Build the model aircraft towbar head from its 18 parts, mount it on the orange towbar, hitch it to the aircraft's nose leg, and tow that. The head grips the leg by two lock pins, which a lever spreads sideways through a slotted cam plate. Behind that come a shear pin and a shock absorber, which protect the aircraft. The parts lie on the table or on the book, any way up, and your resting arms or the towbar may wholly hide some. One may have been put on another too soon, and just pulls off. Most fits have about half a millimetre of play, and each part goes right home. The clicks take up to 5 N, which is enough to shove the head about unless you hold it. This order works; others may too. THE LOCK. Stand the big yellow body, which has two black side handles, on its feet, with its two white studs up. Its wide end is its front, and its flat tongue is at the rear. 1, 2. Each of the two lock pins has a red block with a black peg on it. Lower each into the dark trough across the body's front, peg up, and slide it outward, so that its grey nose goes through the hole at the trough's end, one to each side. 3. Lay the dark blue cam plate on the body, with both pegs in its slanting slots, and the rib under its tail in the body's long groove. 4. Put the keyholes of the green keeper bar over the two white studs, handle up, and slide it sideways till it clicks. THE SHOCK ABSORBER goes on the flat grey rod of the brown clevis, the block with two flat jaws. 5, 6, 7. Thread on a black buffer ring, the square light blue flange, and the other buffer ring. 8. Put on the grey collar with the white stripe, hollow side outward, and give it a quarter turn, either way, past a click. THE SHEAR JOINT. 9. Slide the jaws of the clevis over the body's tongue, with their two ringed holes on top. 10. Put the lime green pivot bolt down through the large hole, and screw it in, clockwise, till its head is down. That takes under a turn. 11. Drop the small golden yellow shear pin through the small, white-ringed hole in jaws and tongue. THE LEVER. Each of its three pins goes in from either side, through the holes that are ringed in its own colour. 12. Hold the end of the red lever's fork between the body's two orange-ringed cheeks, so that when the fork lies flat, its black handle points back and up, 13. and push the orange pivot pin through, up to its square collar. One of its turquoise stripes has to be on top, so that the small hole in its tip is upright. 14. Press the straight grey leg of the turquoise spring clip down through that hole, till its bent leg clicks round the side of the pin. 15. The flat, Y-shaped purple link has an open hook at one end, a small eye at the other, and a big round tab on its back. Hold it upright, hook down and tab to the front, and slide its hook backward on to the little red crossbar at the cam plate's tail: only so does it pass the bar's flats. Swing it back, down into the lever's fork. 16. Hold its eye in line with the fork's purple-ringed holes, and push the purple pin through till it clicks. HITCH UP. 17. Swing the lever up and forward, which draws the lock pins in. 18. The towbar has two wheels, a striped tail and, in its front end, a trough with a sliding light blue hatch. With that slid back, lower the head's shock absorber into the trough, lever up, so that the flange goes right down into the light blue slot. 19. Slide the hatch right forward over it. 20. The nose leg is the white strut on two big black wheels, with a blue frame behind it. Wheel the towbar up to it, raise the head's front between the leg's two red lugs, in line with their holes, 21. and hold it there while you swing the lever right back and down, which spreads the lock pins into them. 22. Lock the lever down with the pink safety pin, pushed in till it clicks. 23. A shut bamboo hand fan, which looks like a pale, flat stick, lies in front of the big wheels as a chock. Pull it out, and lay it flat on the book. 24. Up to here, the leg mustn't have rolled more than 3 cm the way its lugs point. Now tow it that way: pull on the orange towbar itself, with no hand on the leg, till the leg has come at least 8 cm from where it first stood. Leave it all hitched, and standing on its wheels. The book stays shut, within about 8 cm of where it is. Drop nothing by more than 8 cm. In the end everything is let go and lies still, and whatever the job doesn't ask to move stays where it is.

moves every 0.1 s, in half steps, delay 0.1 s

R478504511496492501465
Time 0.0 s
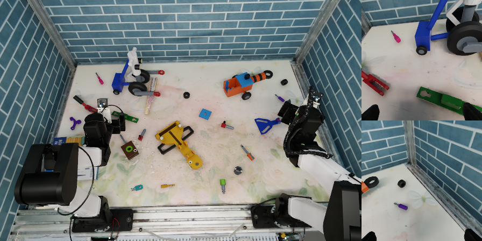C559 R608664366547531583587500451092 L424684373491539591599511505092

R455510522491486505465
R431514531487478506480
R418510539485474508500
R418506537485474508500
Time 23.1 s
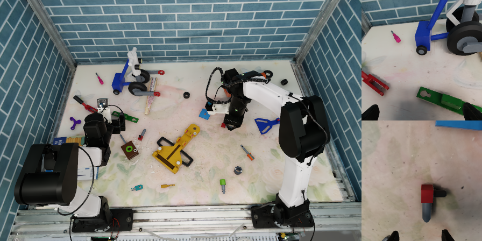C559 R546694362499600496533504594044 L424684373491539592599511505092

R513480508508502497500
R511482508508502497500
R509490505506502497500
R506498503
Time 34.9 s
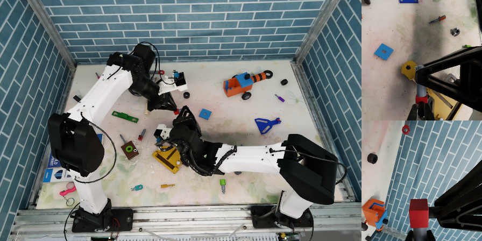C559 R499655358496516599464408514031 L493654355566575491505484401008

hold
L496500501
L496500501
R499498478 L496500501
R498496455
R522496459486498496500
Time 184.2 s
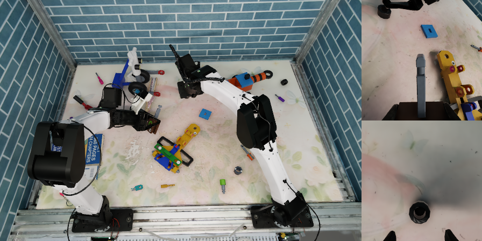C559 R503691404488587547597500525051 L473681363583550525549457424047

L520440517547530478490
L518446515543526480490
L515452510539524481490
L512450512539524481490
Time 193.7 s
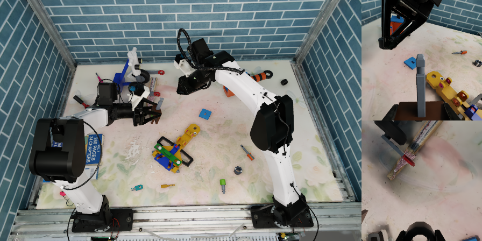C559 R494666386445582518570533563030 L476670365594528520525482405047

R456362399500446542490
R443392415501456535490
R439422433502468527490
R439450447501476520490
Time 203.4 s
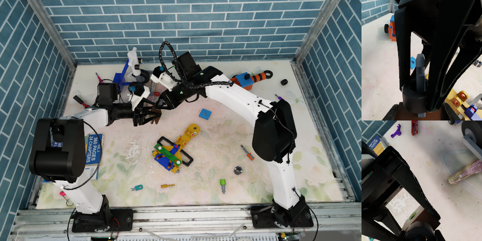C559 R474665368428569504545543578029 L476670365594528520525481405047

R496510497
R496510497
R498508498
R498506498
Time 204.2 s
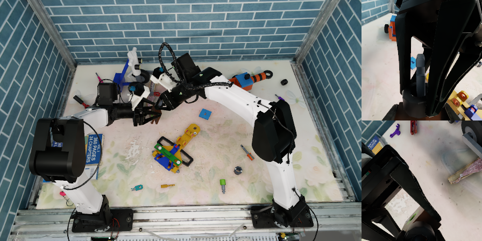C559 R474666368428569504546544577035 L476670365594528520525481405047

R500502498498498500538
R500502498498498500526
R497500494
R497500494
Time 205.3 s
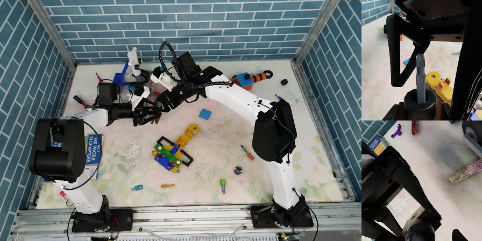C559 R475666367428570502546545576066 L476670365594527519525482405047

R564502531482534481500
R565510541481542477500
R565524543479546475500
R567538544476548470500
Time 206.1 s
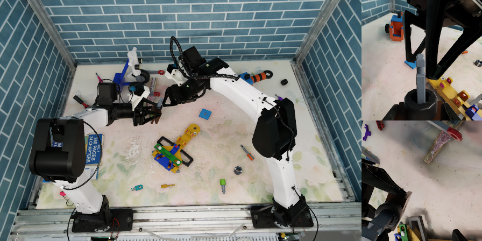C559 R487670373442582504573549547066 L476671366594528520526482405047

R579564543477554464500 L510500499506500503490
R579558539479552465500 L520504501513502506490
R580556533479552465500 L527504506527498510490
R585556530479552463500 L535506509537496513490
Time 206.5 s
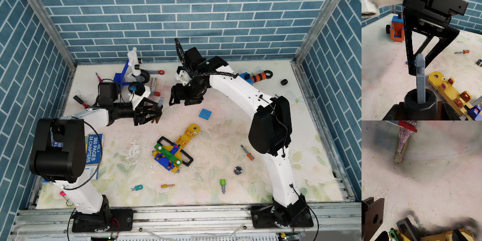C559 R494676376454589506587543524066 L478670366593529521526487404047

R587556528479552463500 L535502511544492514490
R589554525481554461500 L534490517550488515490
R592554523481554461500 L532474519557484512490
R592552519482554459500 L531464521559484510490
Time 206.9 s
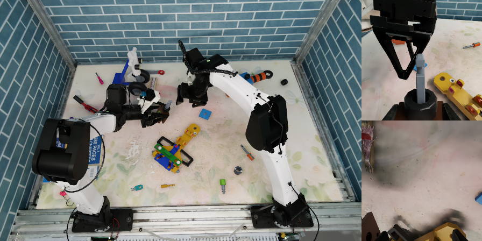C559 R502681378466594504594534501066 L485673366591531528527507404047

R594550519484552459500 L528456518560482506490
R595548517485550460500 L526450520558480502490
R583540512489540464500 L514456514546484500490
R577534511491536466500 L510452514543484498490
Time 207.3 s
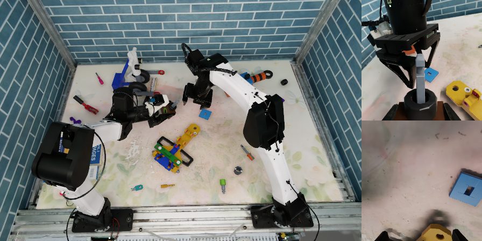C559 R510686380480598502596520479066 L490669368588525540532531410047

R571530510492532469500 L507452511539484497490
R569528512492530471500 L507454505535486497490
R569528510494528471500 L508458501531488496490
R563526509495522475500 L502466502527488498490
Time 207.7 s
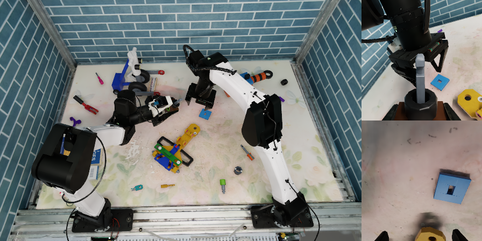C559 R514687380487599501594513468066 L492665368587518546536541416047

R560524506495520475500 L500468500523488497490
R558526506495520475500 L500468498523490497490
R560526506495520475500 L502466498523490497490
R559526508495520475500 L502466498523490495490
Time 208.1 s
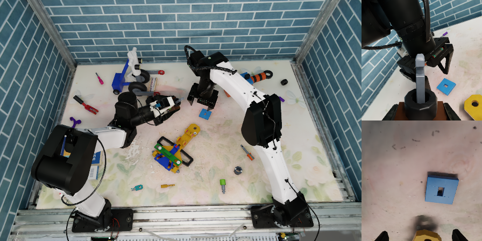C559 R516688380490600500593509463066 L493662368586515549538546420047

R555522508497516477500 L498472498519492497490
R549520509497512479500 L496476499514492498490
R545518508499510482500 L494480499510494497490
R543518508498508484500 L494482499510494499490
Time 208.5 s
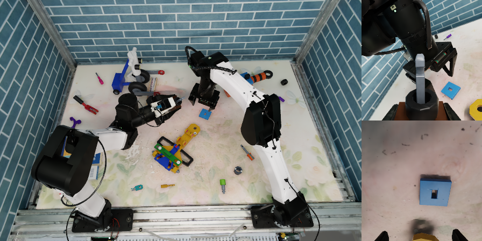C559 R517688381492600500591507460066 L494661368585512551540549423047

R544518506498508484500 L494484497508494499490
R544518506498508484500 L494486497508494499490
R538518505498506486500 L496488497506496499490
R528518500498504488500 L498492500
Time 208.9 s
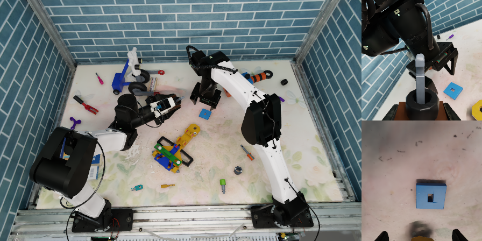C559 R522689382497600501590503457066 L493659368584510553541552425047

R515514496497502492500
R505508495
hold
R496498499
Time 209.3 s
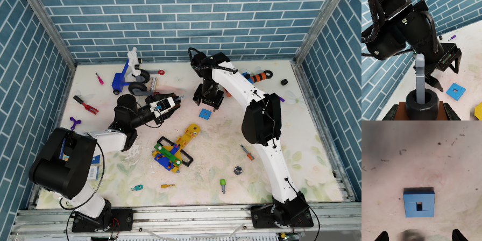C559 R523691382500600500590500456066 L493659368584510554542552426047

R496498499
R496498499
R496498499
R496498499
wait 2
R494518499
R492534497
R492542497
R489530507506500503500
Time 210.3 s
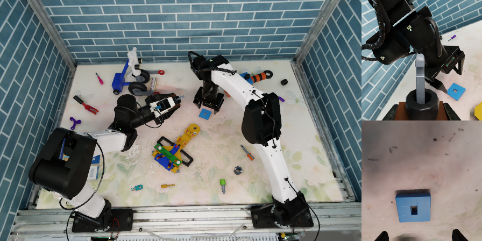C559 R525696379503600495590496456066 L493659368584510554542552426047

R484516514509500505500
R486512514509500505500
R486510510509500505500
R489504509507500505500
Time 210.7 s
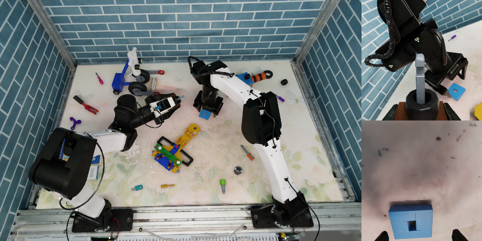C559 R524701380502600496590497456066 L493659368584510554542552426047

R489500509507500505500
R486496512509500505500
R489500509507498505500
R489500507506498503500
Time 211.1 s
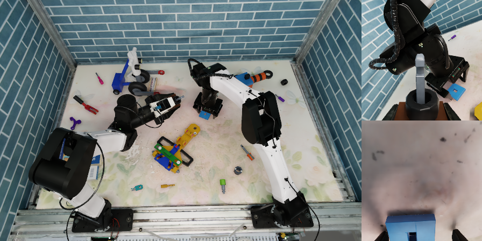C559 R524703380502600497590497456066 L493659368584510554542552426047

R489496507506498503500
R489496507506498503500
R489496507506498503500
R489496507506498503500
R489496507506498503500
R489496507506498503500
R491496505506498503500
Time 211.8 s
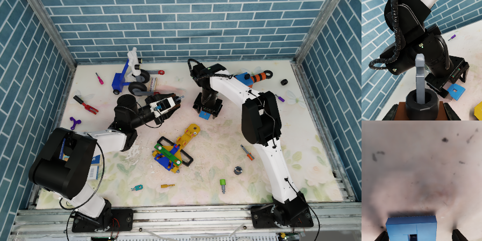C559 R524703381501600498590498456066 L493659368584510554542552425047

R494496503
R495496503
R495496503
R496496501502500502464
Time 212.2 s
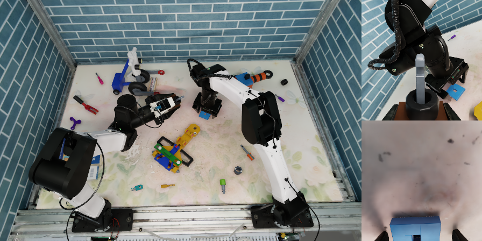C559 R523703381501600499590499456066 L493659368584510554542552425047

R500496500500500500464
R502496498500500500480
R503496496498500500488
R503496496498500500488
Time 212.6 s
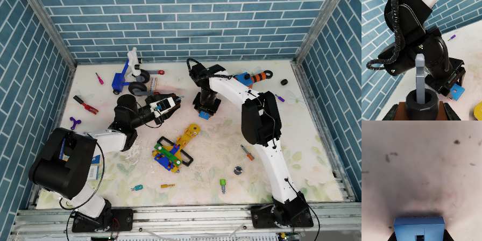C559 R523703381500600500590500456043 L493659368584510554542552425047

R503496496498500500488
R503496496
R503496496
R502496498
R502496500
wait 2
R500496502
R500496502
R497496504
R497496504
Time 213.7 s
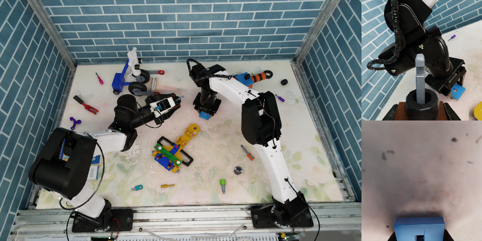C559 R523703381501600499590499456043 L493659368584510554542552425047

R497496504
hold
hold
hold
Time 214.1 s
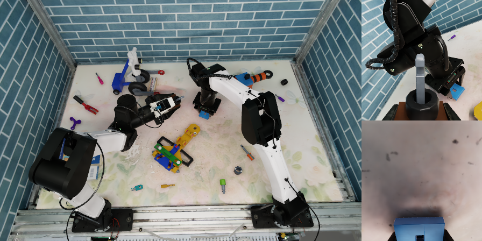C559 R523703381500600500590500456043 L493659368584510554542552425047

R518480503502502502490
R536462505502504502490
R533422499507512509490
R529388494512518516490
R503366482515526524490
R476360472516530531490
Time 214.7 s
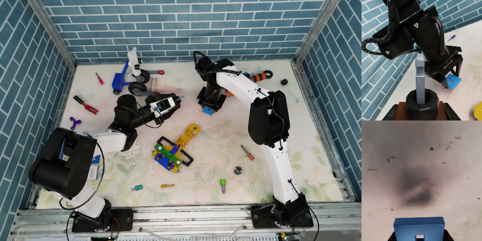C559 R526689381494600505587508451043 L493659368584510554542552425047

R459372462513532534490
R455384457509534536490
R451388449507534539490
R449386448506534541490
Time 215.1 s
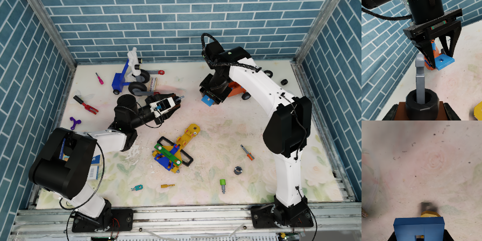C559 R521667376479596516575526439044 L493659368584510554542552425047

R453382445504534543490
R455378447506534545490
R450384440501532549490
R444390438499530550490
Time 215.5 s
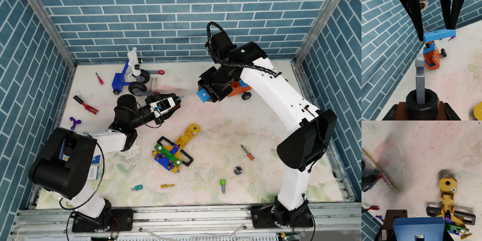C559 R515645365460589525555544429044 L493659368584510554542552425047

R435434461499522538490
R432476484498514526490
R435510505498510516490
R443524514499508510490
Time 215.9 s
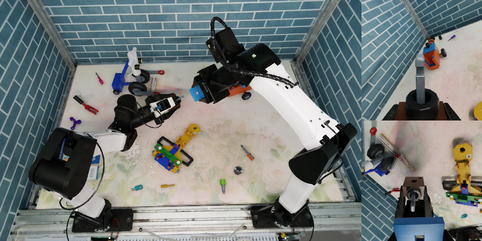C559 R507637359451583527545550426044 L493659368584510554542552425047

R459526518499506506490
R467532522
R473534520
R475536521
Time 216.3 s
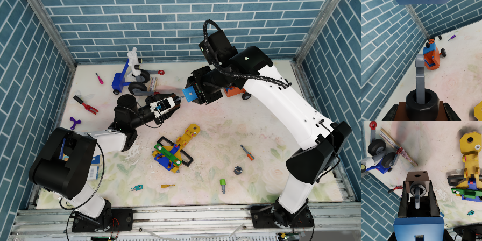C559 R504639360450582527542551425044 L493659368584510554542552425047

R475538519
R475536521
R475536521
R475534519
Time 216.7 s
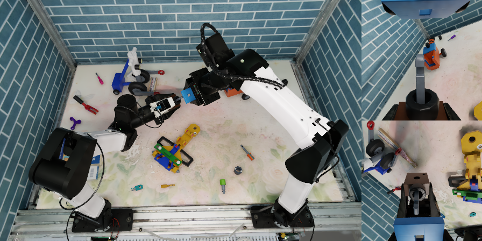C559 R502642361450582527542550424044 L493659368584510554542552425047

R479530517
R482524516
R486522516
R486522514
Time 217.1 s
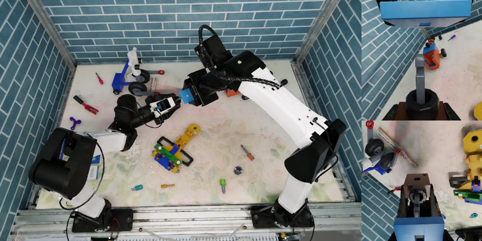C559 R502643361449582527542551425044 L493659368584510554542552425047

R486522514
R488520512
R493512509
R497502506
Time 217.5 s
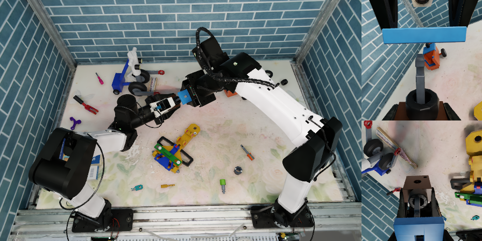C559 R500646362449582527542550425044 L493659368584510554542552425047

hold
hold
hold
hold
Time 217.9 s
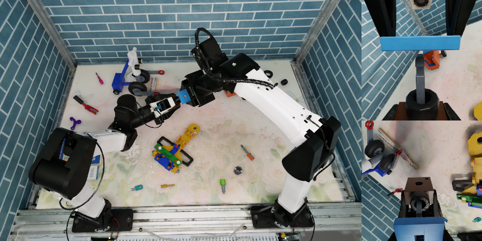C559 R499646363450582528542551425044 L493659368584510554542552425047

R498500500
R496502499
R494504501502498498490
R494504503
R495504503
R497504504
hold
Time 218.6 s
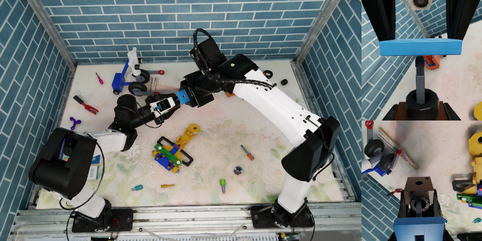C559 R499646363450582528542551425044 L493659368584510554542552425047

hold
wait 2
R498500500
hold
R498498502
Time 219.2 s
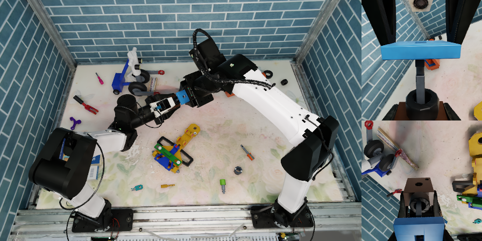C559 R499647363450582528543551425044 L493659368584510554542552425047

R498500502
hold
R498500502
R496500501
R496502501
R496504501
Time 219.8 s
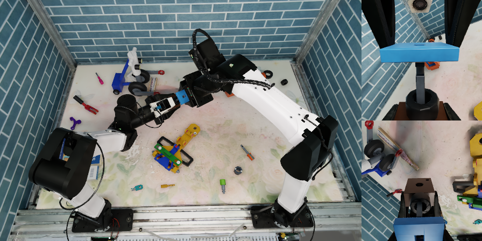C559 R498647363450582528543551426044 L493659368584510554542552425047

R498504502
R498504502
R496506499
R492506501
R498508502
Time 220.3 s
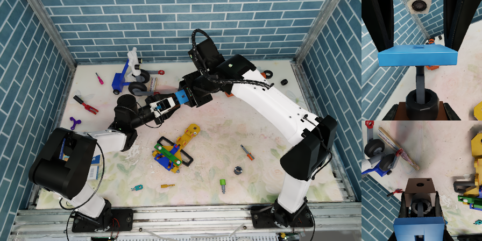C559 R498647363450582528543552426044 L493659368584510554542552425047

R501510504500502498490
R500508500
R501510494496500497490
R497508495498500500490
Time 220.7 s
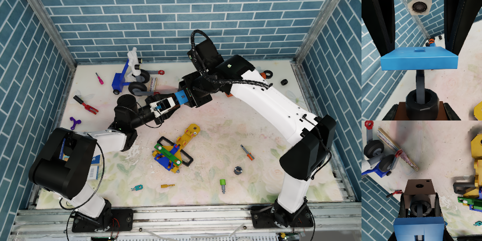C559 R498648364451582529543551426044 L493659368584510554542552425047

R493504495498498502490
R496502497498500502490
R500500500
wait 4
R494506501500500502490
R490514503
R487520506
R483526508
R481528509
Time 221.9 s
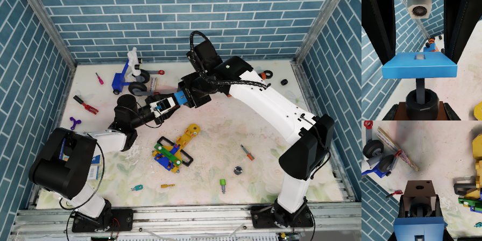C559 R496650364451582528543552426044 L493659368584510554542552425047

R483526508
R485522506
R487520506
R487518506
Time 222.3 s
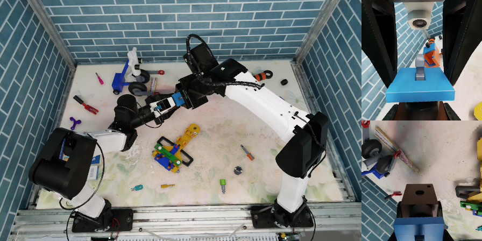C559 R495653365450582528544551426044 L493659368584510554542552425047

R487520506500504502490
R489516505
R492510503
R494506501
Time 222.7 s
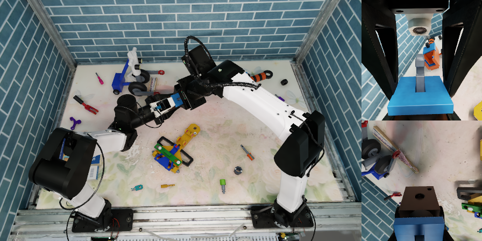C559 R494654366450582528543551426044 L493659368584510554542552425047

R496506501
R496506501
R496506501
R496504501
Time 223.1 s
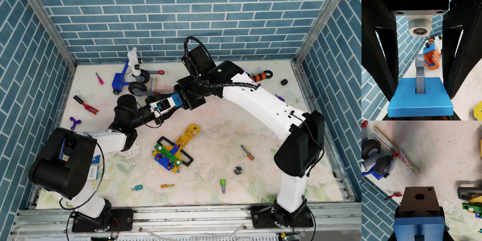C559 R493655366450582528542551425044 L493659368584510554542552425047

R498504500
hold
hold
hold
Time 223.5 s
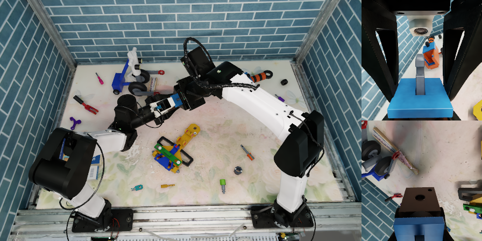C559 R493655366450582529542551425044 L493660368583511554542551425047

L502496500
L502496498
R498498500500500500514 L502496498
R498498500500500500511 L502496498
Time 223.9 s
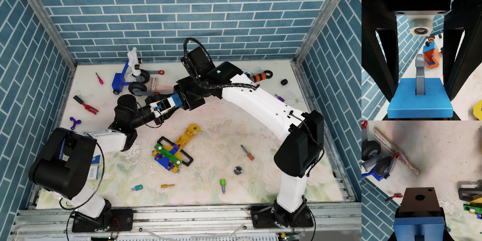C559 R493655366450582529542552425050 L493659368584510554542552425047

R498498500500500500508 L502496498
R504502499
R508502499 L498508502
R508502499 L498508502
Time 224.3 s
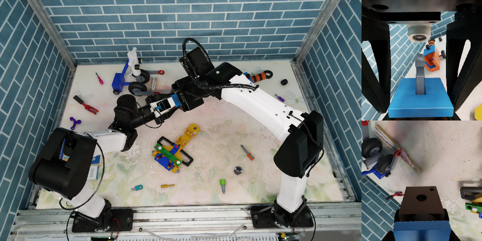C559 R492655366450581529542552426054 L493658368584509553541553426047

R508502499 L498508502
R508502499 L498508502
R523482495 L501510496499500504490
R536460489 L501514490501504508490
R551460513507494495500 L504516482503506510490
R563460541515490492500 L507516477505508511490
R566464560523486491500 L508514471507512511490
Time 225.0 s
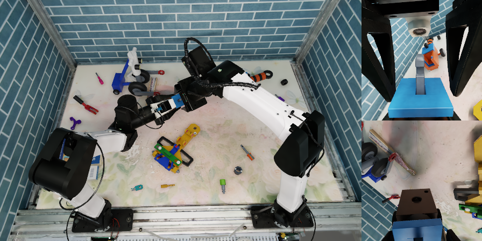C559 R499654369454584529544550426054 L494660366585511552538556426047

R564474565526482489500 L511514467509514511490
R559486569526478487500 L511516463510516514490
R555498568525476483500 L512514461510516514490
R555508568523476483500 L510512461512516514490
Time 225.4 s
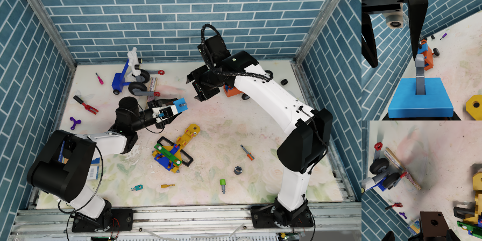C559 R510653380457583535552555434054 L496661362587514547530561427047

R557514567521476481500 L510512461512516514490
R561512567521478481500 L510516461512516514490
R563508567523476481500 L510518461510518514490
R564506565523476481500 L508518461510518512490
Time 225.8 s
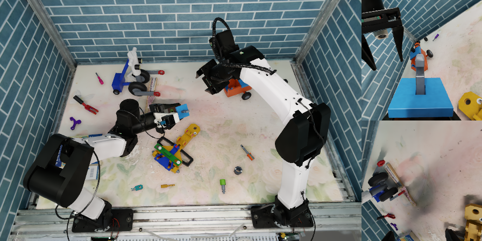C559 R520658389462585537562553442054 L497663357590516541520568429047

R564508565521476481500 L508516459510518512490
R565506566521478481500 L508516457512518512490
R568508564521478481500 L508514457512518512490
R571508558521478481500 L506516458512518512490
